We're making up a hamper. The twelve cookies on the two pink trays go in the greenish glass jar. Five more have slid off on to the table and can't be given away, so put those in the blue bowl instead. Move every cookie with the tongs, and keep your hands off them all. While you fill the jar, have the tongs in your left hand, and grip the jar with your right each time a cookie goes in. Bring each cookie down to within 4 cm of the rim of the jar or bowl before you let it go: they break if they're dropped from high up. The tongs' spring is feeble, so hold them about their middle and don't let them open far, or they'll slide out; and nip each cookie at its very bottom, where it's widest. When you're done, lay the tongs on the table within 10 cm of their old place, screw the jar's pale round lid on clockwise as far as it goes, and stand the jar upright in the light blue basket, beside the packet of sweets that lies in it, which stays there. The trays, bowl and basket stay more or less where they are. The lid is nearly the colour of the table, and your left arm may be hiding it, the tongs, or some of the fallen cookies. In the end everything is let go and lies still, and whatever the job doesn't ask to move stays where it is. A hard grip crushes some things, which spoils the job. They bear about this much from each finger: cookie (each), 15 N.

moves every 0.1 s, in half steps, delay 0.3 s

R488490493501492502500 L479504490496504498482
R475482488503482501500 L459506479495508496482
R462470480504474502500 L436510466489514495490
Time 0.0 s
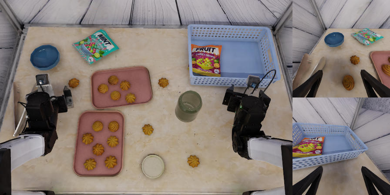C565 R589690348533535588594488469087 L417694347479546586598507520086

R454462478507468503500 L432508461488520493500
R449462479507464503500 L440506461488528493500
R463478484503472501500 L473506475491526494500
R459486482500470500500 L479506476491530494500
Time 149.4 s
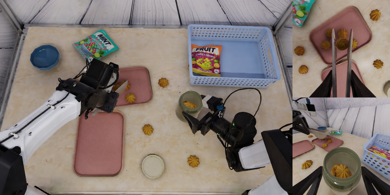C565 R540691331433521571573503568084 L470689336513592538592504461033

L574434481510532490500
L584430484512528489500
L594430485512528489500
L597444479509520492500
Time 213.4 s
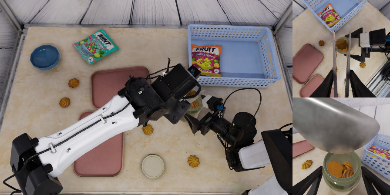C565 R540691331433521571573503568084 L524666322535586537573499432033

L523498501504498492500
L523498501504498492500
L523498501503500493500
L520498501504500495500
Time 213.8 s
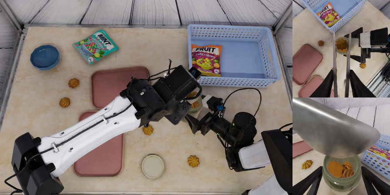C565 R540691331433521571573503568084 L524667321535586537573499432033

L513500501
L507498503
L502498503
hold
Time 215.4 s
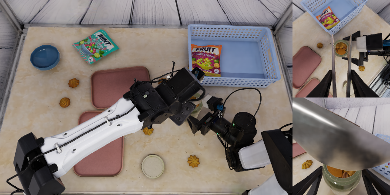C565 R540691331433521571573503568084 L527667322537584539574499432040

hold
R499502498499500498514 L486482500
L473466499
L446468488
R496464512518498502500 L421468474
R495440521529498504500 L408470468
R493438522531498506500 L418482469
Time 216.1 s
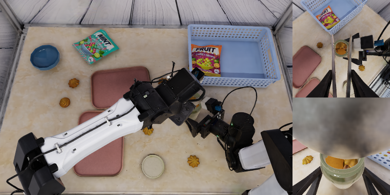C565 R541698329435531569574509567085 L527667321537585539574499432040

R493438522531498506500 L430498465503504493500
R495440521528498505500 L436516464501504494500
R495448518525498505500 L441526467501506494500
R496456515521498505500 L443526473503506493500
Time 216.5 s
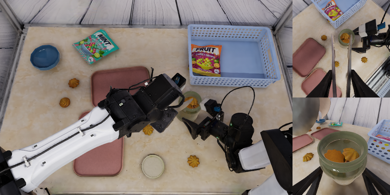C565 R541699329435533568574509566085 L513667315535585539574500433040

R497466509517498503500 L447526476504508492500
R499464506511500502500 L452532479505508489500
R501462504 L457536483505510489500
R501462502 L461540485503512491500
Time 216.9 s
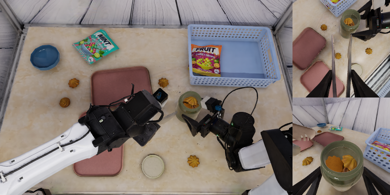C565 R540694330433526570573505568085 L501675308534587537574500432040

R510470490 L470548491503512491500
R520482479486502497500 L479552495505512489500
R520498476483502497500 L492536498506510491500
R537510465477504494500 L502520503506508491500
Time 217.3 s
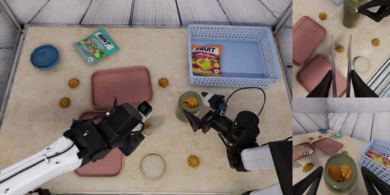C565 R540685331433518572573499568085 L491685304534587535572500431040

R554526451470508491500 L514504510508506487500
R548534453470508491500 L512500511507506488500
R548544450461512485500 L507498507503504491500
R548564453448518480500 L507492507503504493500
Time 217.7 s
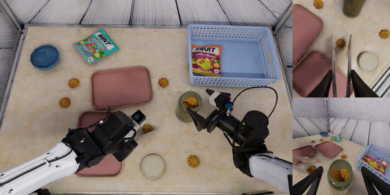C565 R543676329433516573573497568085 L488694302535587535570500429040

R562564453439526474500 L506490505501504494500
R567552457438532472500 L504492502
R572558460433536473500 L504494502
R572570456429538474500 L504492502
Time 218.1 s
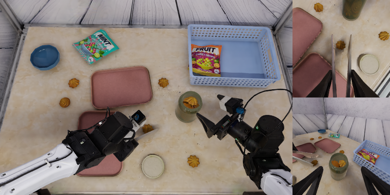C565 R549673322438524575577497564085 L489695303538585536570500428040

R572572456427540475500 L502492503
R571560459431542474500 L504492502
R571548461435542476500 L503494501
R570544464437542478500 L503494501
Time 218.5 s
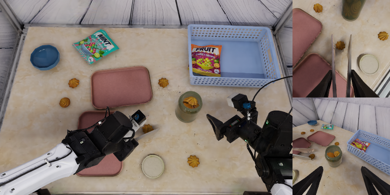C565 R557672320453545576585499553085 L489695303539585535569499428040

R568542468437544482500 L504494502
R566540469437546485500 L502494503
R563534472438546487500 L502494503
R560528471439546488500 L502494503
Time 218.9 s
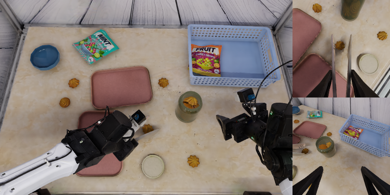C565 R566672318472565571593499537085 L489695303539585535568498427040

R557520471441546492500 L502494503
R556520469441548492500 L502494503
R555520467442546493500 L501494502
R551520465446542496500 L501496502
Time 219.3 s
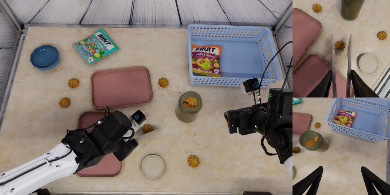C565 R573673319487582556598502519085 L489695303539585535568498427040

R546520461452536497500
R541520460457532498500
R535518462460528498500
R534516465461526500500
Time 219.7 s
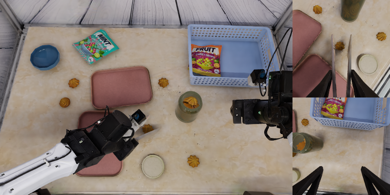C565 R578672321496591540600503502085 L489694303540585535568498427040

R530514465466524499500
R528514466467522498500
R524512464467520498500
R521512466472516498500
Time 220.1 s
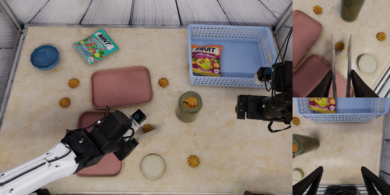C565 R582673321499596530600504491085 L489694303540585535568498427040

R517514469476512497500
R513514467479510497500
R513514469481508496500
R514514471482508498500
